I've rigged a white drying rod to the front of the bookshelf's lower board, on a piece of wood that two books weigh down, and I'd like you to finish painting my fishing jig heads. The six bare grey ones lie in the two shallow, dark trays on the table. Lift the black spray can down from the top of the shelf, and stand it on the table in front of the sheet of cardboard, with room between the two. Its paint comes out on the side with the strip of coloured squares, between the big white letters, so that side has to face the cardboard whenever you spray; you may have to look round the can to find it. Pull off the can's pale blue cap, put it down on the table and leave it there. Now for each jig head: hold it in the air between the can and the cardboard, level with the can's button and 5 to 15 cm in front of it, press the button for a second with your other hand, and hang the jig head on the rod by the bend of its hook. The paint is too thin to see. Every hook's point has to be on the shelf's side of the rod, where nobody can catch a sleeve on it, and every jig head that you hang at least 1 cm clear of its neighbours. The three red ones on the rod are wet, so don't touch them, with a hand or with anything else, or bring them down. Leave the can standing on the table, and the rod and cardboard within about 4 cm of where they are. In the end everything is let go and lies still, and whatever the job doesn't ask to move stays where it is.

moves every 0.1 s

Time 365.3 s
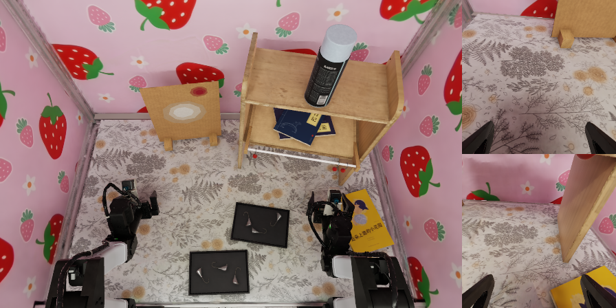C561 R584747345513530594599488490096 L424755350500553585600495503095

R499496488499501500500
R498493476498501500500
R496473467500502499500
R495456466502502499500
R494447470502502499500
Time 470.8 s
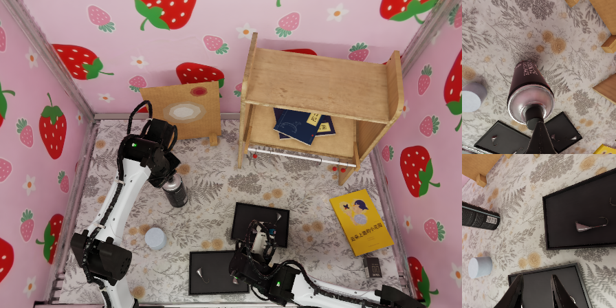C561 R510744303472572563585549482033 L454721351507598519568482571000

R505525465486501475500
R506523466487501475500
R507522466487501474500
R508521466487500475500
R509520469487501478500
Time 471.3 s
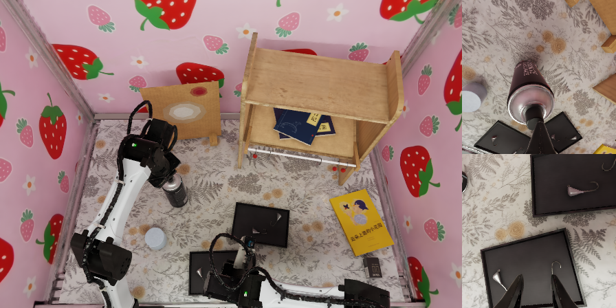C561 R504750289490586550596522482033 L454721351507598519568482571000

R512517475489502481500
R512516481491502484500
R512515485494502486500
R510514488495502489500
R509512490496502490500
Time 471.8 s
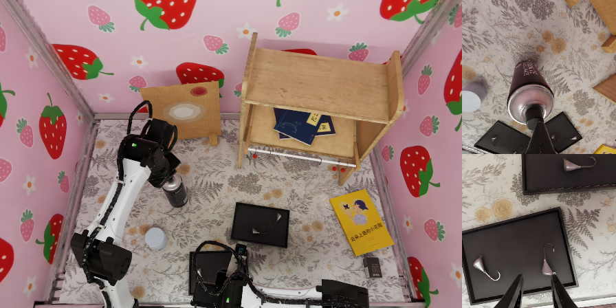C561 R503755283501591542598508482033 L454721351507598519568482571000

R508510492497502491500
R507510493498502492500
R507510493498502492500
R508510494498502492500
R509507496498502493500
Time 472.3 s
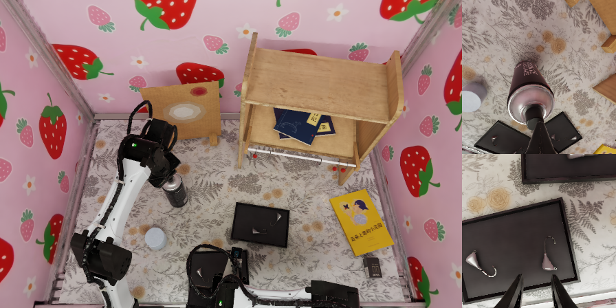C561 R502757280504592540598503483033 L454721351507598519568482571000

R510505498499503494500
R511504499499503494500
R510504499500503495500
R511505499500502495500
R510504499500502495500
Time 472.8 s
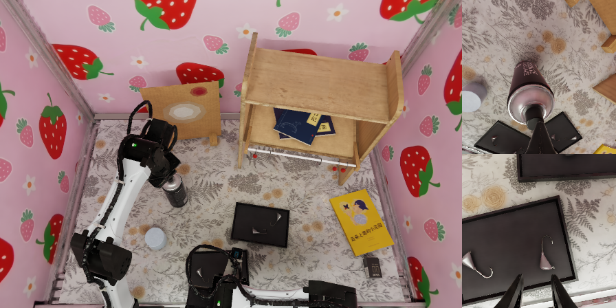C561 R503757280507592539598501481033 L454721351507598519568482571000

R508503500500501496500
R505502500
R502501500
hold
hold
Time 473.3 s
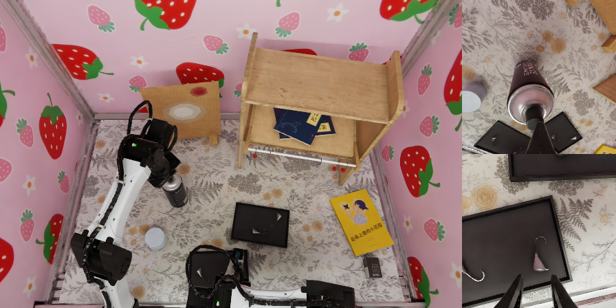C561 R505758280510592539598498480033 L454721351507598519568482571000

hold
R496505501501496502500
R493510500501492503500
R494518500501489503500
R496520500501488503500
R496517500501489503500
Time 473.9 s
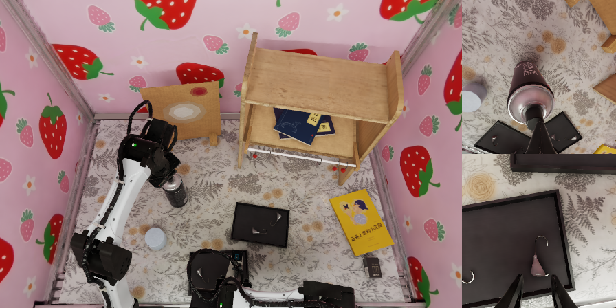C561 R505764279507592539599497488033 L454721351507598519568482571000

R495513501501492503500
R494509501501495503500
R496508501501497502500
R500509501
R503511500
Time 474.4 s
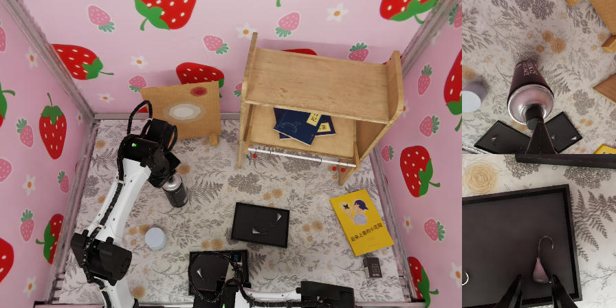C561 R505767279504592539600499492033 L454721351507598519568482571000

R504512500501498499500
R502510501
R500506501
R500504502
R500502502
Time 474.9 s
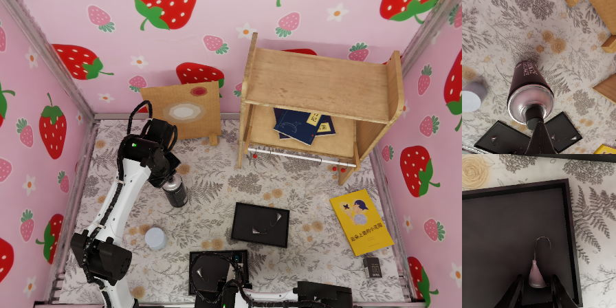C561 R505769279504592539600499492033 L454721351507598519568482571000

R500502502
R500502501
R500502502
hold
hold
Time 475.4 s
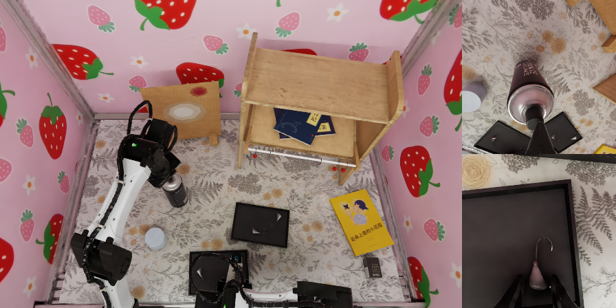C561 R505769279504592540600499494033 L454721351507598519568482571000

hold
hold
hold
hold
R502501499499501499468
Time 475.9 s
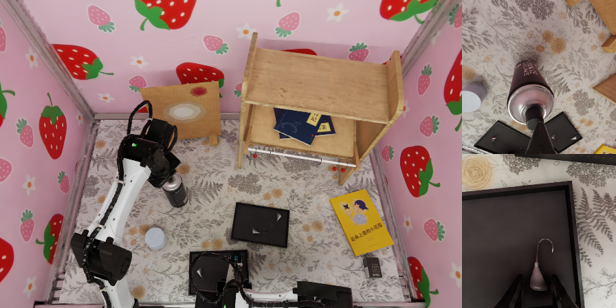C561 R505770279503591541600499494024 L454721351507598519568482571000

R501501499499501499468
R503501499499501499485
R503501499499501499485
R503501499499500499485
R503501499
R503501499
R503501499
R503501499
R502501499
R502501499
R502501498
R502501498
R502501499
R502501499
R502501499
R502501498
R502501499
R503493499
R504486498499500498490
R495473507498498502490
R483460517497496508490
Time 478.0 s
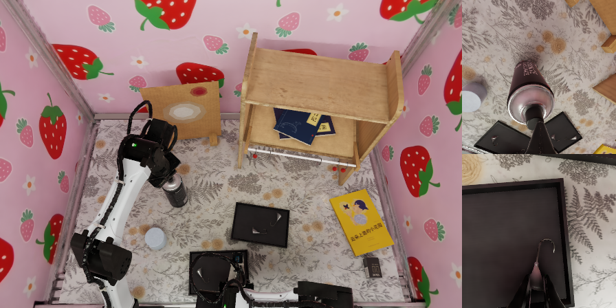C561 R508769278508592537600494495016 L454721351507598519568482571000

R469455531499496516490
R459453540502498522490
R458457543504498524490
R460464535505498522490
R458463537506496523490
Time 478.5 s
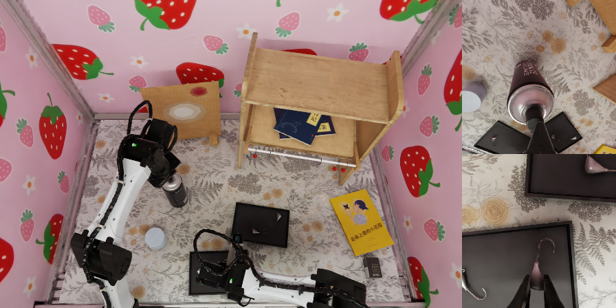C561 R504762290497594533600505494016 L454721351507598519568482571000

R455459541506495525490
R452455547507495528490
R457456539508496525490
R460458530509496522490
R459456532508495522490
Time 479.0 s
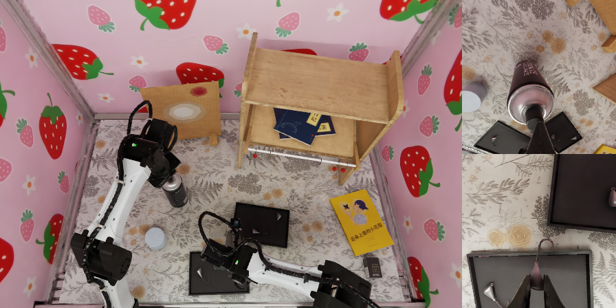C561 R499759299484594531598518497016 L454721351507598519568482571000

R457452542508494525490
R461454540509496524490
R461454543509495524490
R463457534509495521490
R460453540509494524490
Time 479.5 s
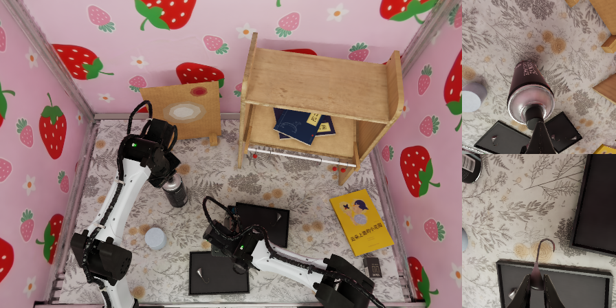C561 R493754309469591529595532500016 L454721351507598519568482571000

R459451549509495526490
R459451555509494528490
R462456547509495524490
R462456545510494524490
R462453547510494524490
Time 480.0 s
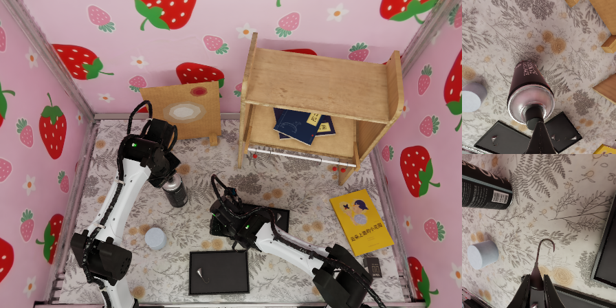C561 R488750322453584527587548501016 L454721351507598519568482571000

R460450553511494526490
R467452546511496522490
R472456536512497519490
R471454537512497519490
R468451546512497522490
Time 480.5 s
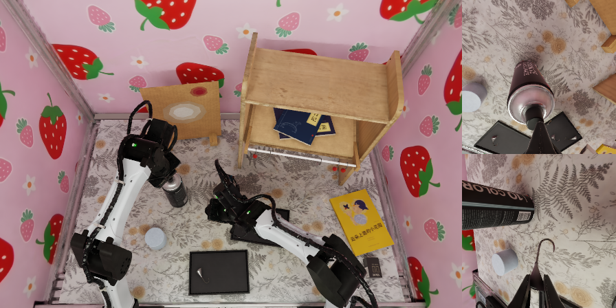C561 R482746332441577525580561503016 L454721351507598519568482571000

R466448557513498524490
R474451548514499521490
R476453536514498518490
R474451536514498518490
R469447546514499521490
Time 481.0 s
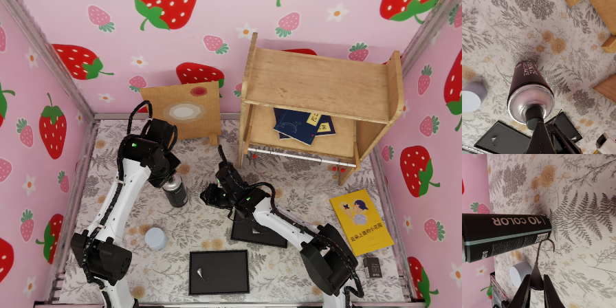C561 R478742343431568526571570504016 L454721351507598519568482571000

R467444555515500523490
R476449546514501520490
R481452536513501518490
R477450536513501518490
R471446546513502521490
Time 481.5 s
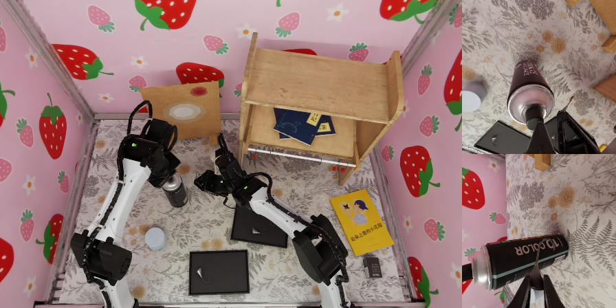C561 R473738354424559528562578505016 L454721351507598519568482571000

R470444553514503522490
R477448546513503520490
R478450538513502518490
R476451531513501517490
R473451528514501516490
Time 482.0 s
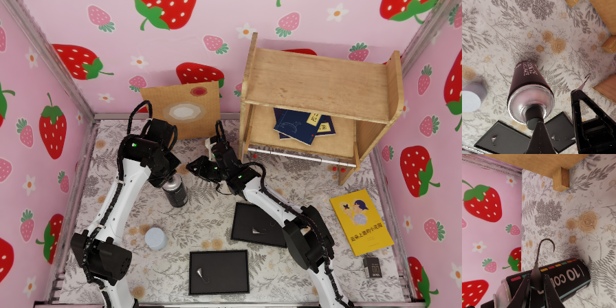C561 R466735366419549532553585505016 L454721351507598519568482571000

R476453525513501515490
R479454523513501513490
R482454521513501513490
R482455519513501512490
R483457517513501512490
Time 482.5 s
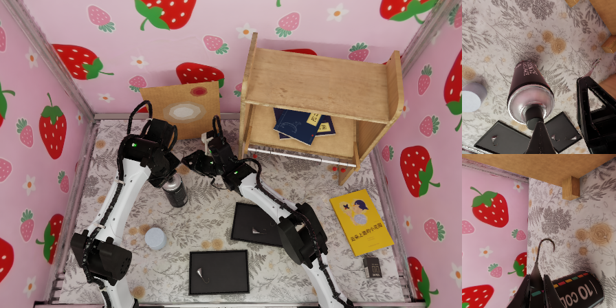C561 R462733371417545533549587506016 L454721351507598519568482571000

R482457517513500512490
R482458516512500512490
R484457514512500511490
R487458511512500511490
R489459509512500510490
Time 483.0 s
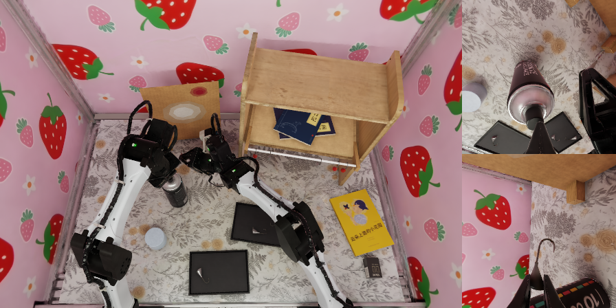C561 R461733373416543534548588506016 L454721351507598519568482571000

R489459509512500510490
R489459509512500510490
R489459509512500510490
R490462508511500509490
R491470506509500507490
R494480503507500505490
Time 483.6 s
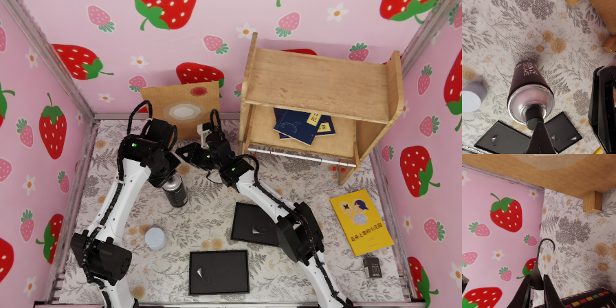C561 R458725375414535537542590513016 L454721351507598519568482571000

R496489502504500503490
R499496502
R501499502
R501501501
R501502501
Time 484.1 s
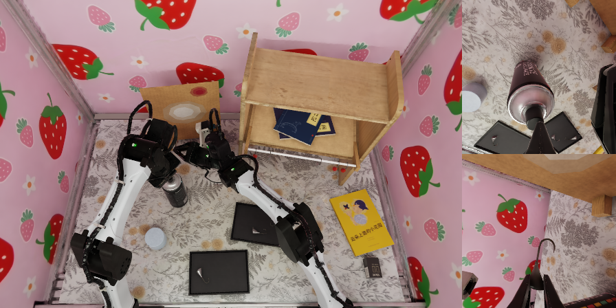C561 R457722375413532537540590516016 L454721351506598519568482571000

R501502501
R501502501
R501502501
R501502501
R501501501
R501502501
R501502501
R501501501
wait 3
R501502500
R501502500 L500503500
L500507500
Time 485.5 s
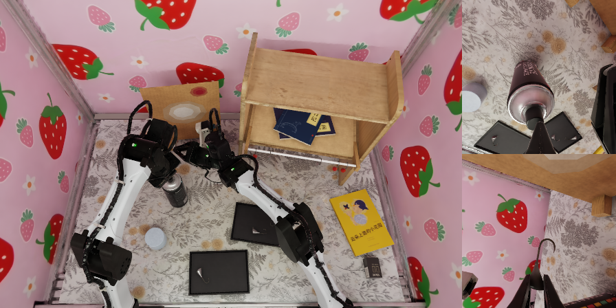C561 R457722375413532537540590516016 L454721351506598519568482571000

L500509498499501500500
L499511497498501501500
L499508497498500501500
L499511496496500501500
L498518492493500502500
L496524489490500503500
L497524489490500503500
L496529487488500504500
L496533484486500504500
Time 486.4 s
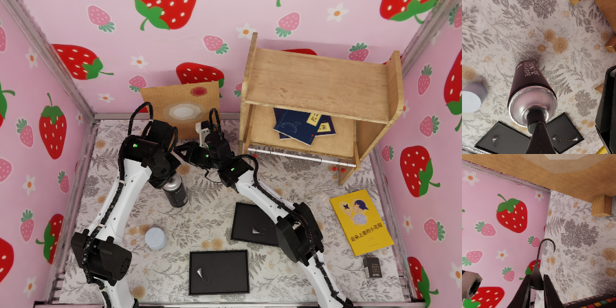C561 R457722375413532537540590516016 L454722351506598518569483571000

L495536482484500505500
L495536482484500505500
L494536480483500505500
L493539479481500505500
L493541477480500506500
L493544475479501506500
L493546474478501507500
L493545474478500507500
L493545474478500506500
L492545474478500506500
L492545474478500506500
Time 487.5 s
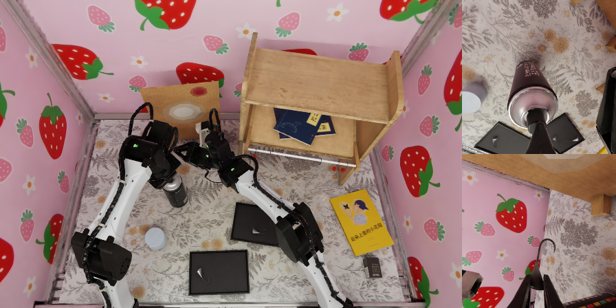C561 R457723375413532537540590516016 L454723351506598518569483571000

L493545474478501506500
L493545474478500506500
L493545474478500506500
L493545474478500507500
L493545474478501506500
L493545474478501506500
L493545474478500506500
L493545474478500506500
L493545474478500506500
L493545474478501506500
L493545474478501506500
R500499500 L495532481484500505500
R500498500502500500490 L497519488490500503500
R500498500 L498517489490500503500
R509495495508498499490 L499504495496500501500
R518492491514497497490 L500491501501500500500
R516487491514497497490 L500492502
R521466486521497498490 L501493503
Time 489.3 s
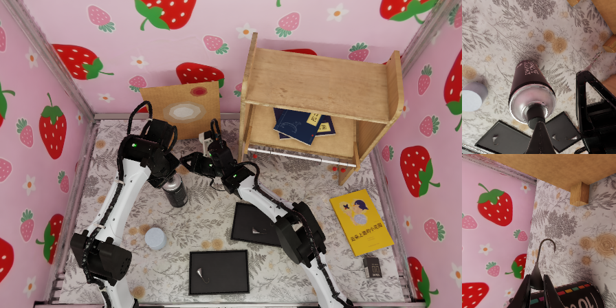C561 R461734371415539535547586518016 L454720351507598519568482571000

R525449482527496499490 L500498502
R524449483525496499490 L500502500
R525447485526497500490 L500503500
R528452485525498500490 L500503501
R535461480523499499490 L500502501
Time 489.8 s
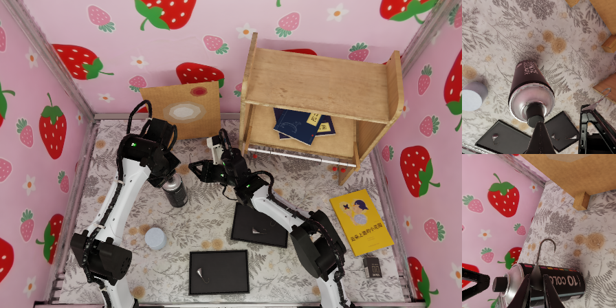C561 R471727362415536538550578538016 L454720351506598519569482571000

R537457482521501501490
R537451486519502503490
R538448487518503505490
R528454492515503505490
R529457492512503506490
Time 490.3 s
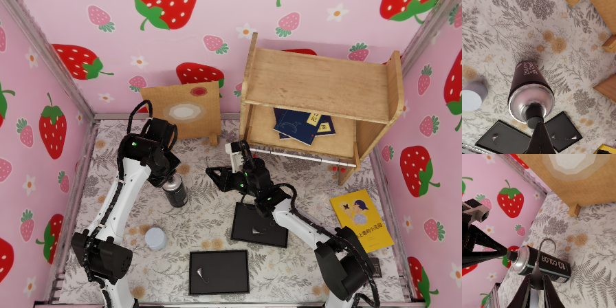C561 R485719355416530545551572547016 L454720351506598518569482571000

R531459492511504507490
R538460489509505508490
R531460492509504507490
R530457493509504509490
R531457492508505511490
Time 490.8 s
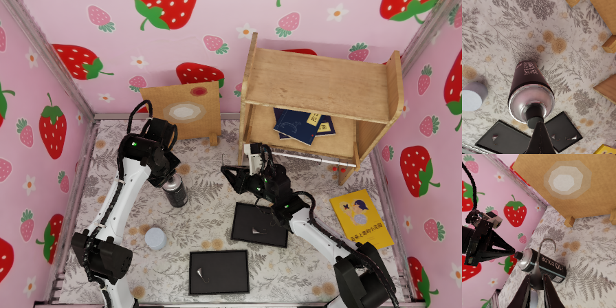C561 R498712353418522553551571548016 L454720351506598518569482571000

R537460489507505512490
R530463491506504511490
R531462491508504512490
R533465490508504512490
R540467490508505513490
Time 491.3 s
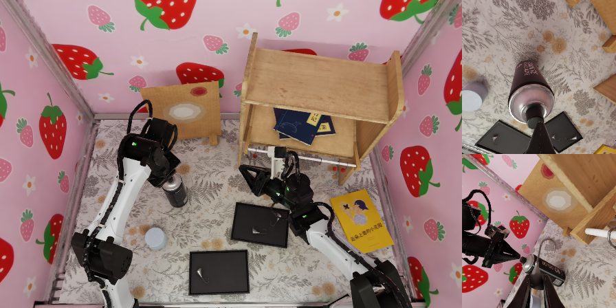C561 R512706351422512562548574546016 L454720351506598518569482571000

R532467492508504511490
R531473495510504511490
R533482497511504511490
R538491499511506511490
R531488499510505510490
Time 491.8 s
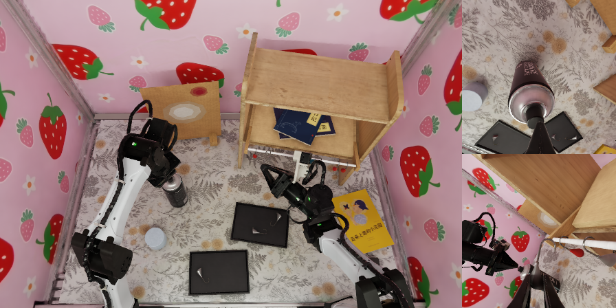C561 R528705352429500570545577546016 L454720351506598518569482571000

R521487503511502508490
R514491507509500506490
R513499509507500504490
R511501507505500503490
R508498504505499503490
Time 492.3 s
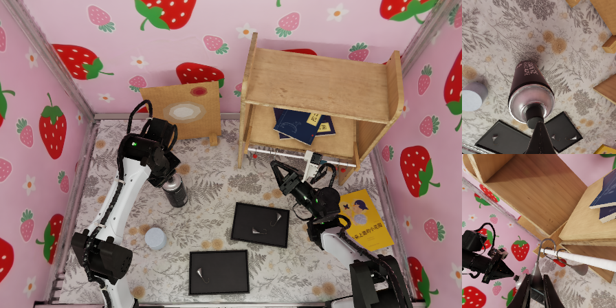C561 R534707355432492573543576549016 L454720351506598518568482571000

R506496503505499502490
R505497502504499502490
R505498502503499502490
R505499502503499502490
R506500503503499501490
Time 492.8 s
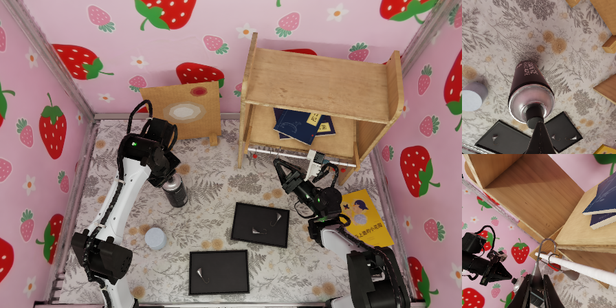C561 R537708357433489573543575550016 L454720351506598518568482571000

R504499502
R502497500
R500495499
R500495498
R500496499
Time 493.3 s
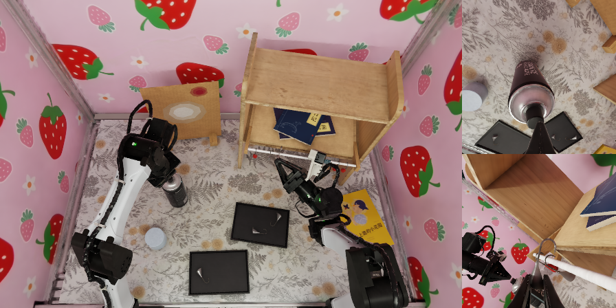C561 R537708358432488573542574552016 L454720351506598518568482571000

R500497499
R500498500
hold
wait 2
R501500501
R501501502501500501490
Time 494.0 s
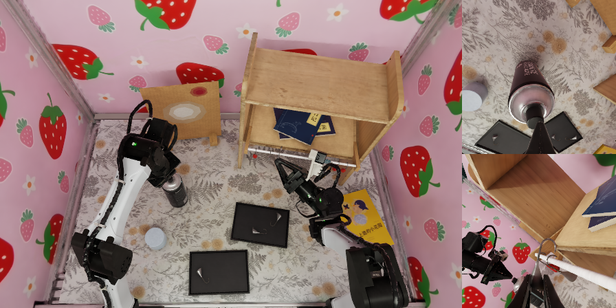C561 R537708358432487572541574552016 L454720351506598518568482571000

R502504503
R503507504
R504508504
R504508504501500500490
R502505502
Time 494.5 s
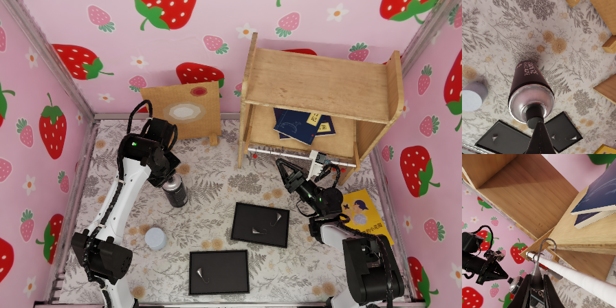C561 R539712360432487572541575552016 L454720351506598518568482571000

hold
hold
hold
hold
R499500498
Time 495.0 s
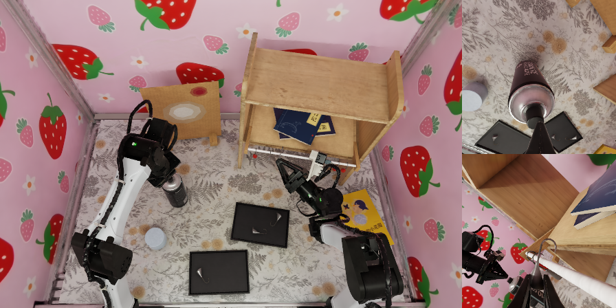C561 R539712360432486572541574553016 L454720351506598518568482571000

R499501496
R498503493
R497505491
R496507490
R497504492
